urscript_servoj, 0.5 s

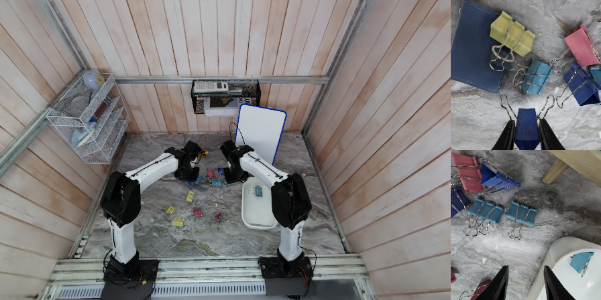R joints 30 109 90 -61 2 17, 347 -111 100, 15 5 -99, 22 -98 -1, 43. L joints -30 115 91 -55 -4 -18, 375 101 74, 20 -4 -98, -21 -98 -1, 25. Camera -115 -60 895, 63 -1 -78, -2 -100 0
servoj([0.5319, 1.9107, 1.5633, -1.0640, 0.0422, 0.2960]) # right
rq_move(138) # right
servoj([-0.5302, 1.9994, 1.5841, -0.9642, -0.0648, -0.3075]) # left
rq_move(187) # left

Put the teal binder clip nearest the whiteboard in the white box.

servoj([0.6095, 2.0289, 1.7004, -1.0723, 0.1675, 0.7210]) # right
rq_move(135) # right
servoj([-0.4941, 1.8302, 1.5664, -1.0952, -0.0563, -0.2728]) # left
rq_move(255) # left
